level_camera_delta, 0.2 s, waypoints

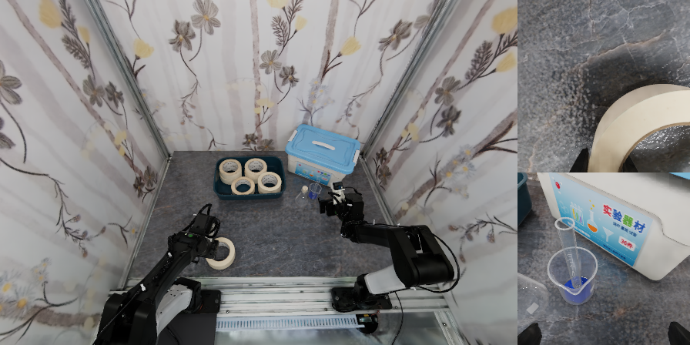R 325 805 516, -13 46 88, 98 -8 19, 95. L -197 853 301, 3 96 26, 98 2 -19, 23. Camera 903, 0 77 63, 100 0 0

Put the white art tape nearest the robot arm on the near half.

R500500500 L503510510507500497477
